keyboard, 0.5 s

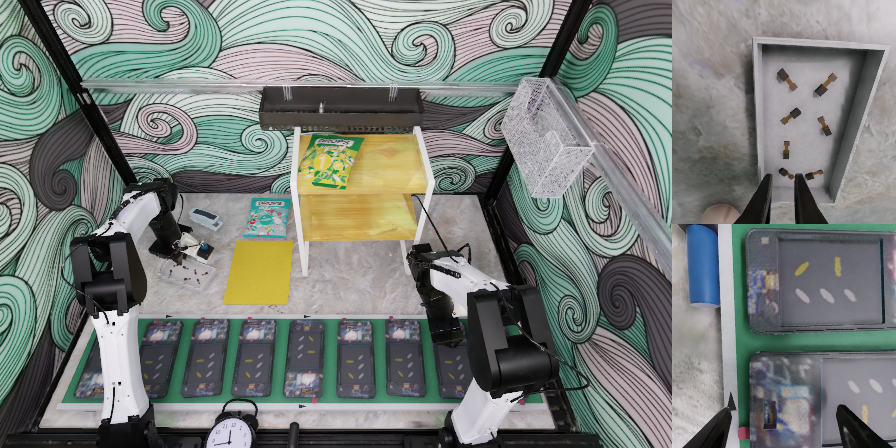R 272 832 388, 41 91 -7, -2 -6 -100, 80. L -417 842 590, 0 100 -2, -32 -2 -95, 16. Camera 887, 0 76 65, 100 -1 0

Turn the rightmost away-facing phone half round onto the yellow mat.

R> a1 f7 x1
